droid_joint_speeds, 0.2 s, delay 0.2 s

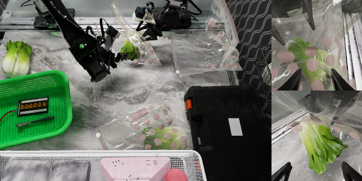R joints 37 125 87 -61 -58 -100, 215 39 79, -57 63 -52, 74 67 1, 92. L joints -18 49 21 -33 45 52, 146 138 96, 12 -77 -63, -99 -16 0, 58. Camera 677 113 716, -38 0 -92, 1 100 0

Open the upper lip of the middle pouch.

[0.01, 0.01, 0.01, -0.01, 0.02, 0.00, 0.00, 0.01, 0.02, 0.01, -0.01, 0.01, 0.03, 0.38]
